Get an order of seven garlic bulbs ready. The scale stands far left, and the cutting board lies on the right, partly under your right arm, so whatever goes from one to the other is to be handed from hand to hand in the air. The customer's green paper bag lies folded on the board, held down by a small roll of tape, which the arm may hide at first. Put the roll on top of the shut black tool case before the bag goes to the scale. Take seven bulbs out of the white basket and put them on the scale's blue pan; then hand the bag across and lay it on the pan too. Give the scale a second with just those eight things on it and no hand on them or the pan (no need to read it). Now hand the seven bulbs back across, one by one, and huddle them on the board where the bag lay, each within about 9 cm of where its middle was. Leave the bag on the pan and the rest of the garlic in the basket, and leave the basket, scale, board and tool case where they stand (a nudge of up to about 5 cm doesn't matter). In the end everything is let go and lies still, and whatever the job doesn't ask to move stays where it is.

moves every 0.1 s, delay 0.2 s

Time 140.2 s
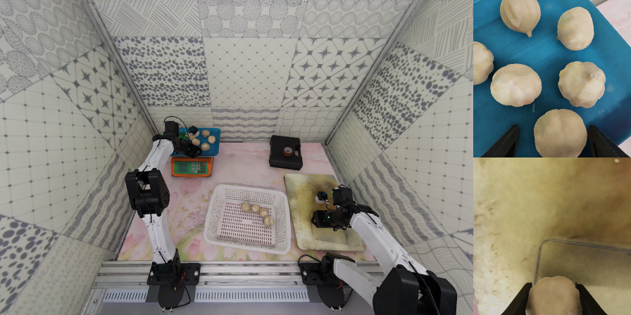C551 R595695310490597521600510499044 L444671400532580551585500447072

R500505501500500500508 L505505502500500499490
R500505500 L505505502500500499490
R500505500 L505504502500500499490
R500504500 L505504502500500499490
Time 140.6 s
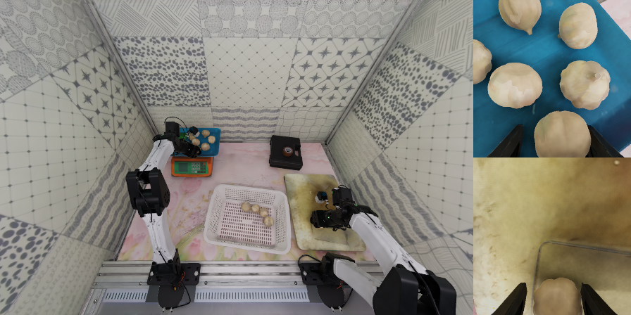C551 R595695310491597521600510499056 L444672400532580551585500447064

R500504500 L505504501500500499490
R500503500 L505503501500500499490
R499502500 L505503500499499499490
L503503499499499499490
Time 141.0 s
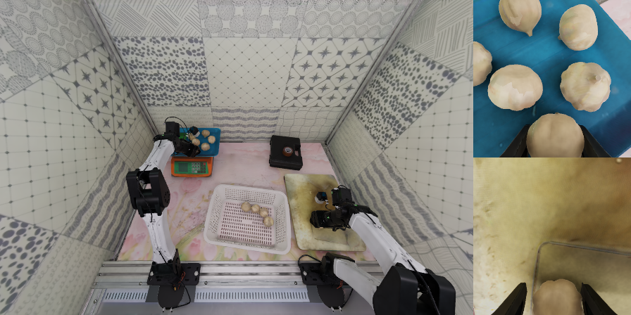C551 R595696310490597521600510499056 L444672401532579552585501447047

L502503499499500500495
L501503498499500500495
L501503498499500500495
L501503498499500500505
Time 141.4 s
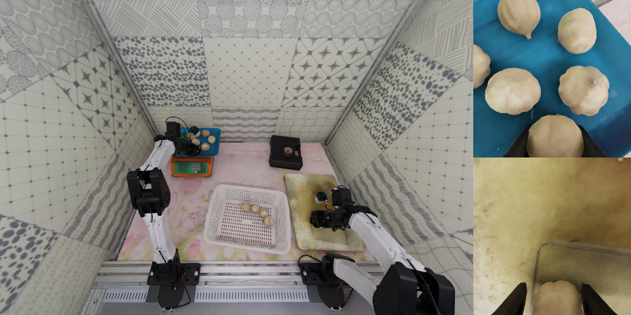C551 R595696310491597521600510499056 L445672401532579552585500447045

L501503498
L500503498
L500503498
L501503498
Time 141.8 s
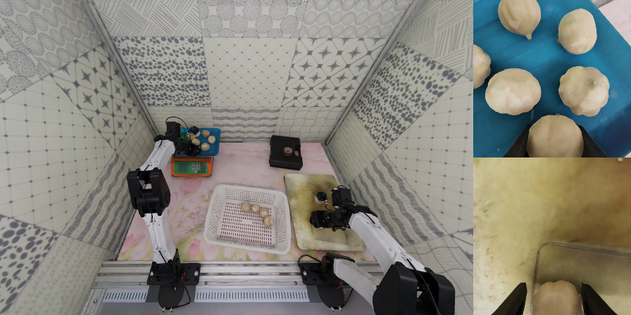C551 R595696310491597521600510499056 L445672402532579552585500447045

L501503498
L501503498
R499495493497501501500 L501496498500501499500
R498490486494501502500 L502489497502501497500
R497472484493501502500 L502470496506501494500
R496454486494501502500 L502451494510501490500
R494434497498501504500 L506432493515503488500
R490425501500502507500 L508413493521504487500
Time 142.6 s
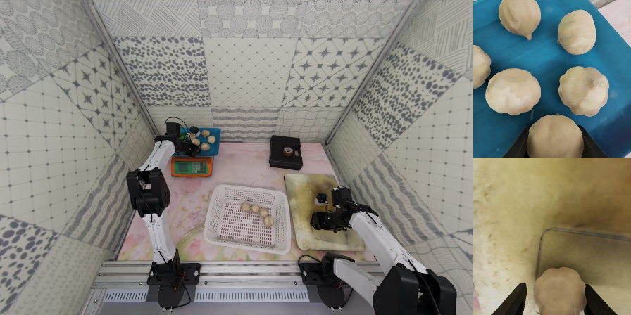C551 R594693307489598515599511499056 L445672401534578553585499447045

R476431516501502516505 L522411493526508486500
R463439529503502525505 L537419491527513486500
R448455545502500535510 L559438486525518485500
R438461556503500541508 L576451482524522484500
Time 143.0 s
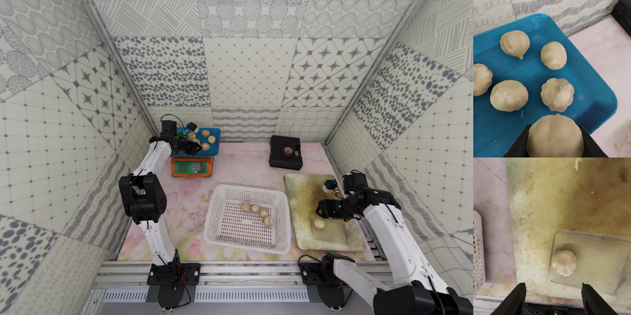C551 R592670313484596522599516498058 L450659398544568559583495444045

R434462562503499545511 L586460478522524484500
R433460566504499546507 L586458478523523484500
R435456569505500547511 L581457480524520484500
R436454570506500547508 L578457480524518484500
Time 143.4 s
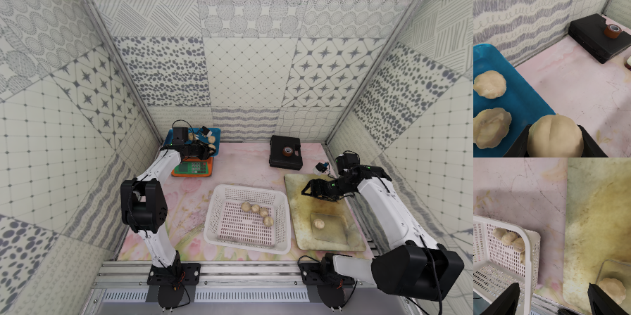C551 R576661330452585521587549498071 L473659390564555554569491428045

R437452572506500546511 L577463479523516485500
R440450574507499545507 L576467479521515486500
R438458569507499540509 L567472481518513488500
R437466562508498534506 L557477485515512489500
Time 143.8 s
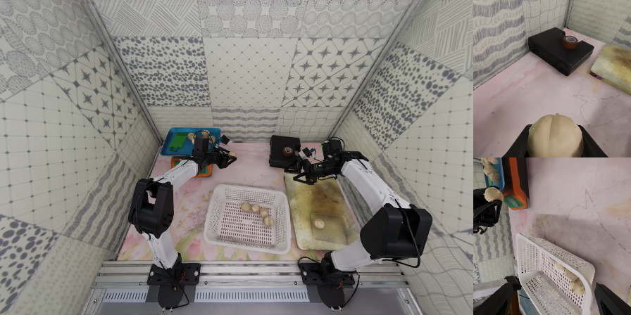C551 R558654351422559522560580497085 L500661380579543544552492415045

R441484543507497523500 L537485493511508492500
R446499528507497514500 L523493497507506495500
R463508513505497507500 L510489502506503496500
R475509505504497503500 L504483505506501496500
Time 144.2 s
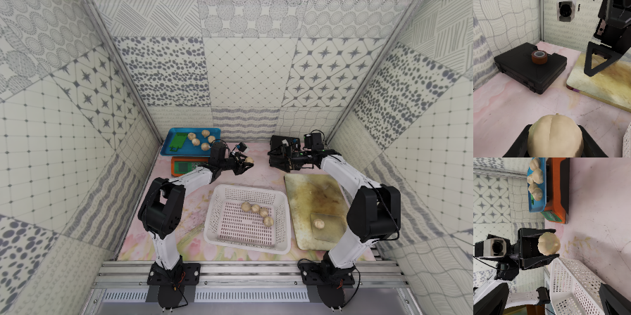C551 R539651367409535523536593500092 L519662372587534536540495408045

R489503506505498501500 L501479506507501496500
R497499506505499501500 L500480505506501496500
R499499506504500501500 L500481505506501496500
R500498506504500501500 L500481505506501496500
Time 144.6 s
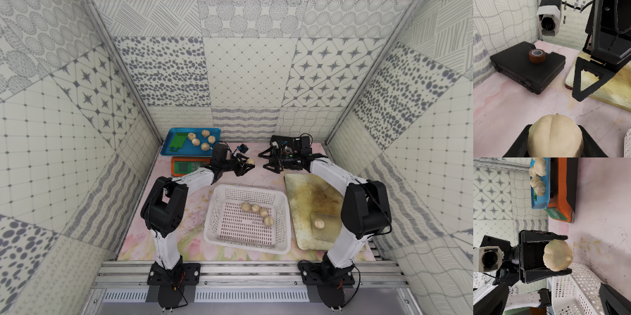C551 R530655368407532520533594501092 L521663372587534536539495408045

R500498506503500501500 L500482504505501497500
R500499505503500501500 L500485503504500498500
R500499504 L500487503503500498500
R500498503 L500488503503500498500
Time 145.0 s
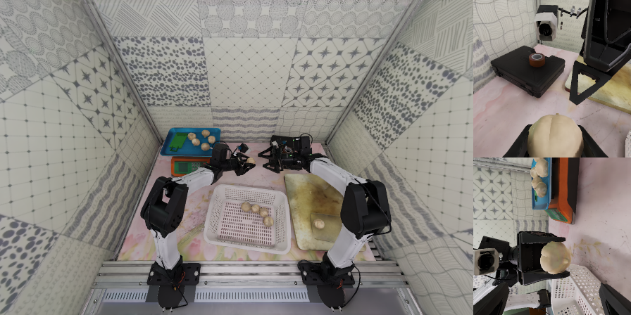C551 R530655368407531520533595502092 L521662372588531536538497408045

R500499502 L500489503
R501500501 L500491502
R501500500 L499494501
L498497501
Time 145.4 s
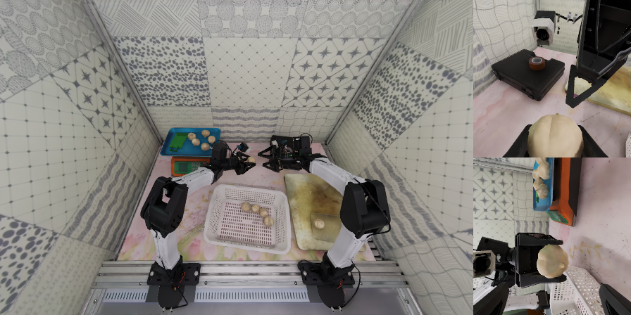C551 R530654369407530521532595505092 L521660373589529536538498407045

L498498500
L499498500
L499498500
L500498500
L500498499
L500498500
L500498499
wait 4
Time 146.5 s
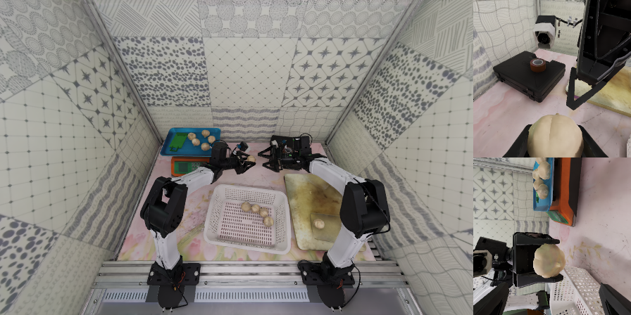C551 R530654369407530521532595505092 L521659373589529536538498408045

hold
L500502500
R493499503499501500500 L500502500
R487498507499503500500
R475499510500503500500
R463502512502503500500
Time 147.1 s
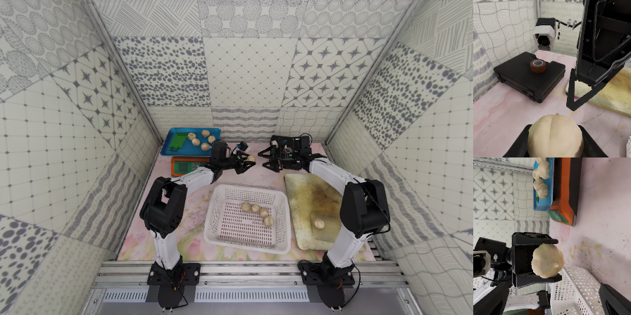C551 R530654369407530521531595503092 L521658373589528536538499408045

R464504512503501499500
R471503512504501499500
R484497513505502499495
R492495511505502500495
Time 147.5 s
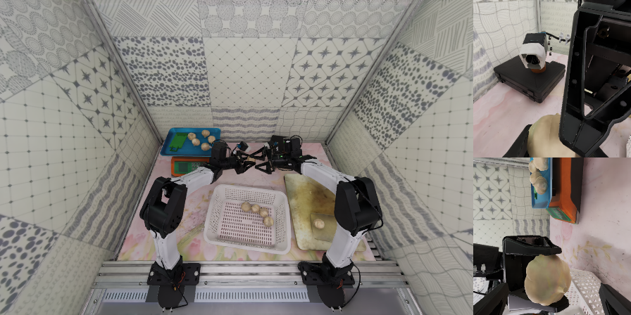C551 R519658369407531518532595500092 L521658373589528536538499408045

R495493510505502500490
R496494509505502500490
R496494508505502500490
R496495508505502500490
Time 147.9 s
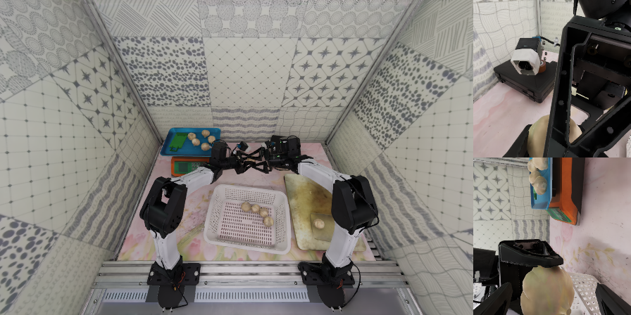C551 R517658369407531518532595501082 L521658373589528536538499408045

R496495508504502499490
R496496507504502499490
R496496506503501499490
R498497505503501500490
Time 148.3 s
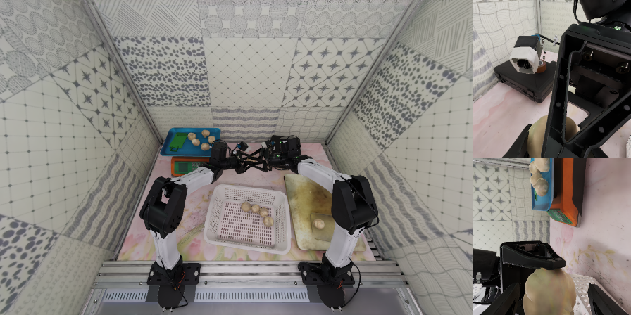C551 R517658370407531519532595502068 L521658373589528536538499408045

R500499504502500500490
R500500502501500500490
R500500501500500500490
R501499500500500500490
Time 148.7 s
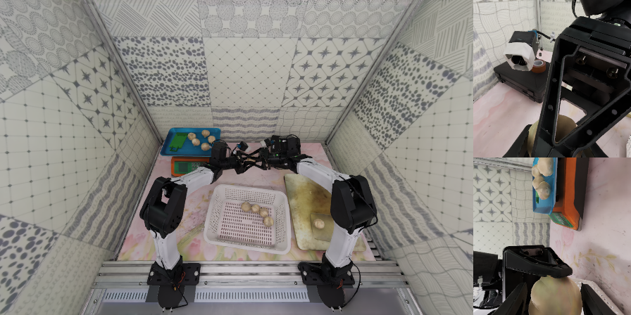C551 R516657371407531521532595504055 L521658373589528536538499408045

R501499500500500500490
R500498499501500500490
R500498499501500500495
R500498499500500500495
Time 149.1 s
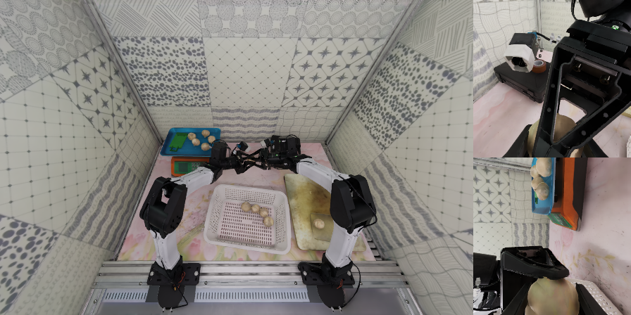C551 R516657372407531521533594504044 L521658373589528536538499408045

R500498499501500500495
R500498499500500500505
R500498499
R500498499 L499501500500500501531
R500498499 L499500499500500501531
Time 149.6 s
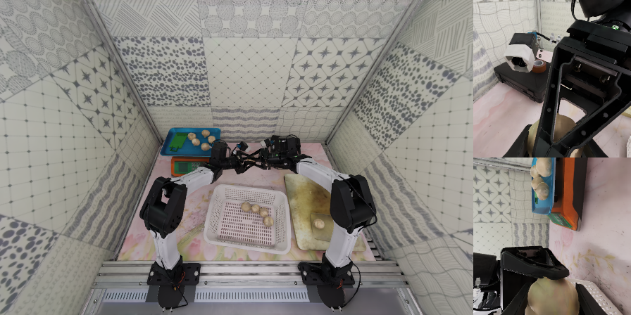C551 R516657372407531521533594504044 L521658373589528536538499408045

R507500494500498499500 L494500495499501501519
R513502490500496498500 L489498491498502502500
R532505479499496492500 L473494487495500504500
R548506470499496486500 L458490483493499505500
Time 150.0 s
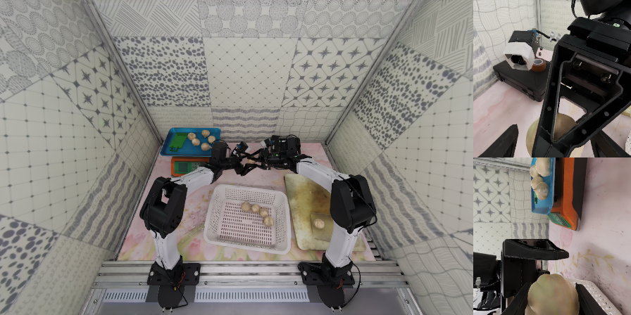C551 R516658371407532520533594504044 L521659373588530536538497408074

R568506455498496474500 L444490493488492510500
R578509441498496464500 L437494505484486515500
R582512434496497457500 L432497521480480520500
R583512433495498453500 L427497531479476523500
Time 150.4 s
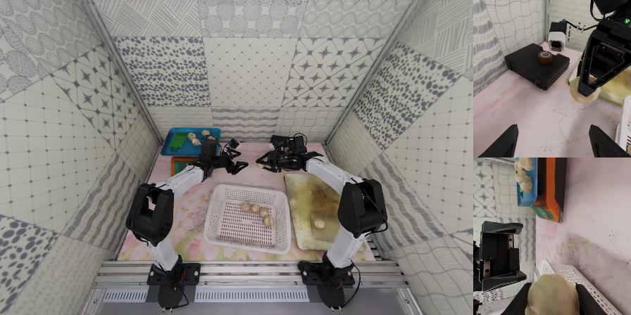C551 R530659365413546520548588505044 L507654372584537540545494411074

R585512436495500452500 L421502534479473524500
R587512438495501452500 L417517533477472524500
R586511441496502453500 L417536527474473523500
R586512441496503454500 L418542523474474521500
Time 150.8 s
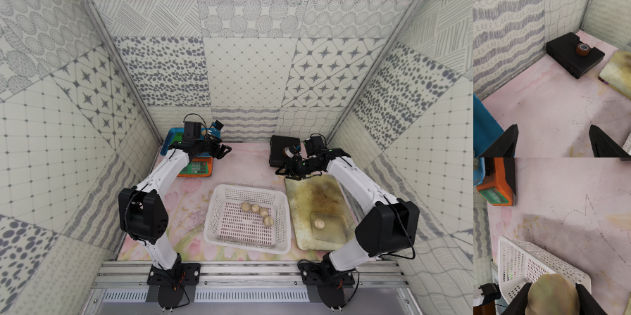C551 R554659350441577522580560506044 L485642385564554555568495427074

R576521444496503460500 L430537518479478517496
R569528447497503467500 L442529516483482514500
R551538453496502479500 L462520512489489510500
R537543460497502488500 L477513512494493506500
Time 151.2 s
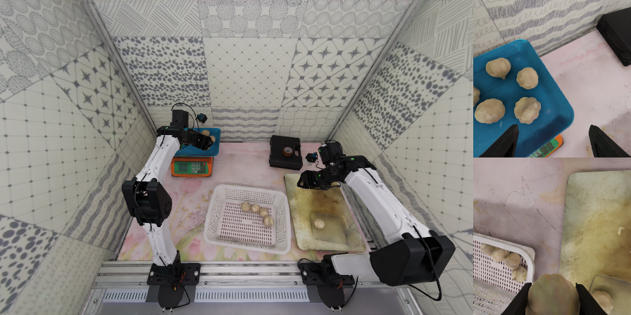C551 R574659337473593526596527504044 L463647395540571558584497447074

R522537471497502495500 L489514505495497503500
R514529477496503498500 L494513502495499502500
R508515488497502499500 L496514501496499501500
R505508492 L496514502496499501500
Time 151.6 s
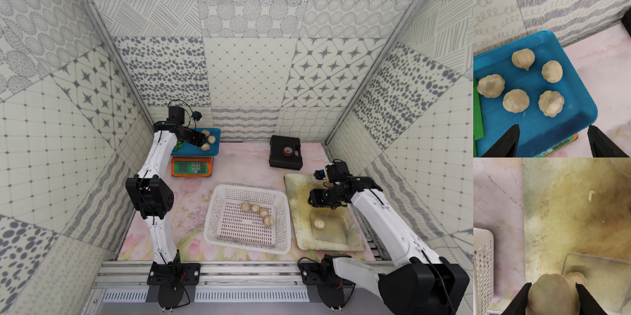C551 R587672322490597522599510501044 L454648400529576558589501455071

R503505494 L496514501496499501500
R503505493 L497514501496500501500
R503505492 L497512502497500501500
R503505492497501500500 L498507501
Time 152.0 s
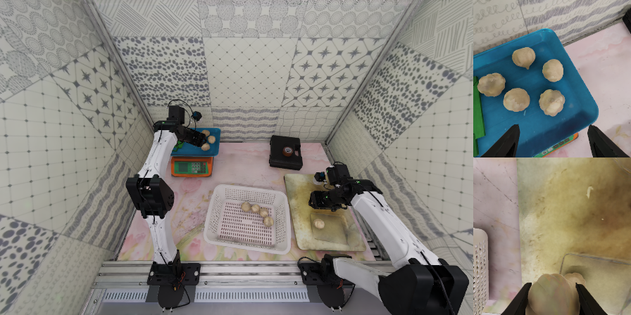C551 R588674322490597523599510501044 L453648400528577557589501455071

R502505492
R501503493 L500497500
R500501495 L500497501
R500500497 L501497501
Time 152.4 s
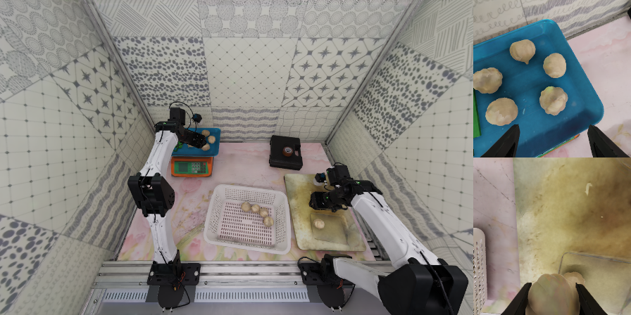C551 R588675321490597522600510500044 L453652400527579554590499456071

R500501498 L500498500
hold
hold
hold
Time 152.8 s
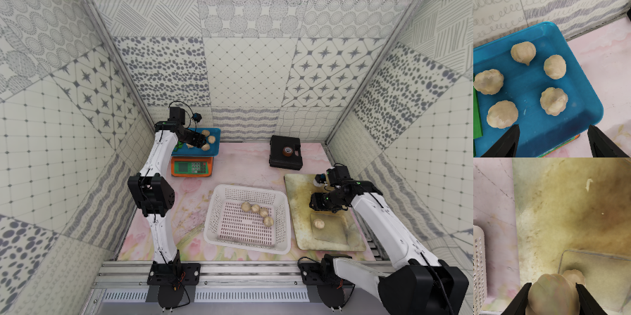C551 R588675320490597521600510500044 L453651400527579555590500456071

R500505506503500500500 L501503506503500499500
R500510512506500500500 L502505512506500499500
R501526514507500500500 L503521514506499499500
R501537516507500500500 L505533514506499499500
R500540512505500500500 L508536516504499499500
